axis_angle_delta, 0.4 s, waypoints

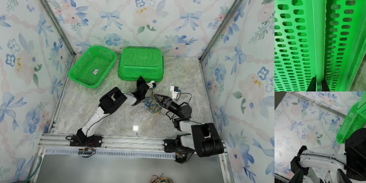R 247 -128 235, 49 85 19, 42 -4 -91, 50. L 490 -36 50, 98 4 -19, -19 -1 -98, 10. Camera -125 -18 998, 46 1 -89, 4 -100 2

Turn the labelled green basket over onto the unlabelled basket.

right position: 0.1 -0.1 0.0; rotation: 0.04 0.07 -1.00 0.4; gripper: 5.2
left position: -0.4 0.1 -1.4; rotation: 0.79 0.36 0.49 1.2; gripper: 0.0
